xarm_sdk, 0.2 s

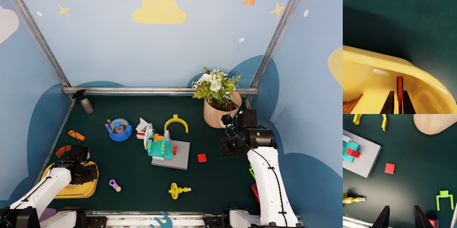R 256 -295 230, 40 10 -91, 26 -97 1, 36. L 204 321 33, 25 7 -96, 26 -97 0, 13. Camera -117 -63 898, 63 0 -77, 0 -100 0
right.set_servo_cartesian([256.0, -295.3, 230.1, 179.6, -24.6, 15.1])
right.set_gripper_position(317)
left.set_servo_cartesian([204.2, 320.5, 32.8, 180.0, -15.2, 14.9])
left.set_gripper_position(116)

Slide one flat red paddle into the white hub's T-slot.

right.set_gripper_position(304)
left.set_servo_cartesian([204.5, 320.8, 33.0, 180.0, -15.3, 14.8])
left.set_gripper_position(119)
